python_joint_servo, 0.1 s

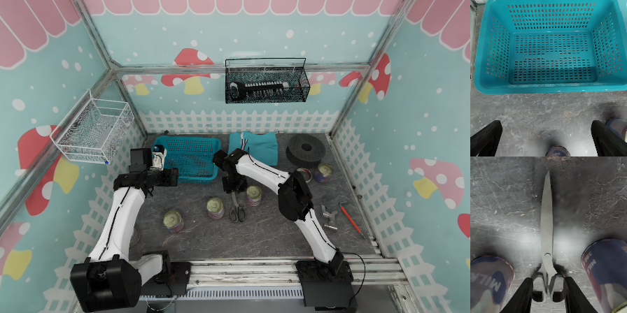R joints 48 136 122 -76 0 37, 311 35 71, -1 0 -100, 16 -99 0, 29. L joints 5 67 59 -45 6 9, 317 313 209, 62 -6 -79, -9 -100 0, 93. Camera -118 42 881, 62 -1 -79, -1 -100 1
right.servo_j([0.837, 2.365, 2.121, -1.332, -0.008, 0.652])
right.gripper.move(0.029)
left.servo_j([0.086, 1.166, 1.038, -0.779, 0.113, 0.152])
left.gripper.move(0.093)

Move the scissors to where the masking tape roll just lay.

right.servo_j([0.838, 2.363, 2.097, -1.301, -0.007, 0.651])
right.gripper.move(0.042)
